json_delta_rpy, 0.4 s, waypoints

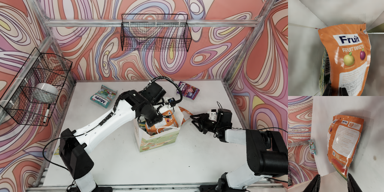R 360 -228 79, 64 60 -48, -36 -33 -88, 36. L 282 -3 231, 30 -34 -89, -91 -37 -16, 10. Camera -124 60 880, 64 -1 -77, -2 -100 0

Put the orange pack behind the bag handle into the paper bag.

{"right": {"position": {"x": 5.2, "y": 3.0, "z": -47.4}, "rotation": {"roll": 0.0, "pitch": 0.4, "yaw": -0.1}, "grip": 0.39}, "left": {"position": {"x": 4.4, "y": 1.6, "z": -0.1}, "rotation": {"roll": 0.0, "pitch": 0.5, "yaw": 0.0}, "grip": 0.30}}
